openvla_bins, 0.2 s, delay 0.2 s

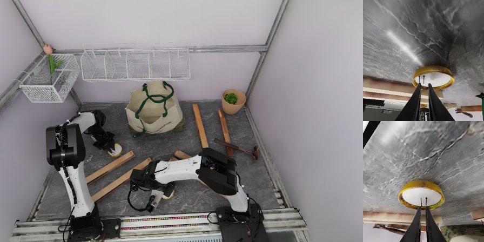R -71 309 806, 14 44 89, -86 -38 33, 11. L -381 157 929, 21 73 65, 51 -65 56, 12. Camera 855, 2 -64 -77

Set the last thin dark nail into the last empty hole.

124 129 130 128 128 128 32 128 128 130 129 129 128 33
